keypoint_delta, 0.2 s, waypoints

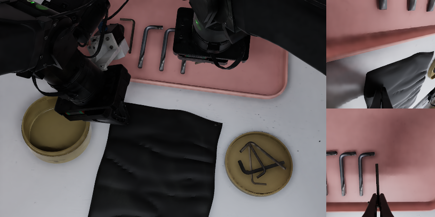R 86 646 415, 4 95 30, 99 0 -12, 3. L -44 683 318, 50 86 -10, 85 -51 -15, 0. Camera 701, 2 90 44, 100 -3 0

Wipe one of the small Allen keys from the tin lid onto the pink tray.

R499511504505501498496501499 L500503500496502500496502500
